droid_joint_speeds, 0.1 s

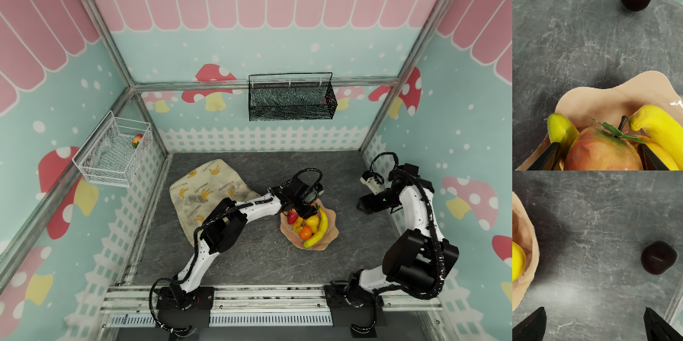R joints -27 85 72 -63 -16 -45, 295 -400 166, 34 13 -93, 34 -94 -1, 81. L joints -52 131 100 -14 15 7, 335 -194 80, 22 -68 -70, -92 -39 9, 63. Camera -128 43 903, 63 0 -77, -1 -100 -1

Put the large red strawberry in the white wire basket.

[0.00, 0.00, 0.00, 0.00, 0.00, 0.00, 0.13, 0.01, -0.04, 0.02, -0.07, 0.00, 0.00, 0.41]
